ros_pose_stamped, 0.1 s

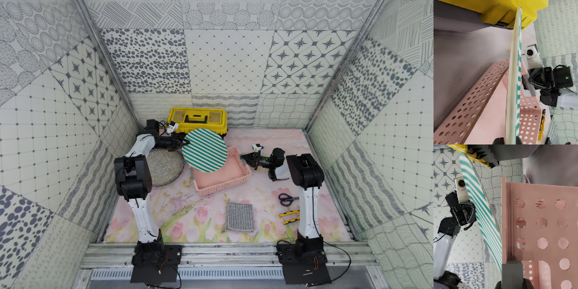R 447 -92 79, 25 97 -1, -5 0 -100, 14. L 475 207 171, 27 -87 -41, -22 -47 86, 3. Camera -117 60 882, 63 -1 -77, -1 -100 1
right_pose: {position: {x: 0.4472, y: -0.0919, z: 0.0790}, orientation: {x: -0.703, y: 0.109, z: -0.071, w: 0.700}}
right_gripper: {position: 0.0136}
left_pose: {position: {x: 0.4754, y: 0.2070, z: 0.1707}, orientation: {x: 0.838, y: -0.024, z: 0.177, w: 0.516}}
left_gripper: {position: 0.0034}

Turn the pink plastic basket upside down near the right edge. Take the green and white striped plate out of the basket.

right_pose: {position: {x: 0.4490, y: -0.0924, z: 0.0788}, orientation: {x: -0.700, y: 0.105, z: -0.087, w: 0.701}}
right_gripper: {position: 0.0000}
left_pose: {position: {x: 0.4370, y: 0.2632, z: 0.2176}, orientation: {x: 0.773, y: 0.110, z: 0.188, w: 0.596}}
left_gripper: {position: 0.0000}
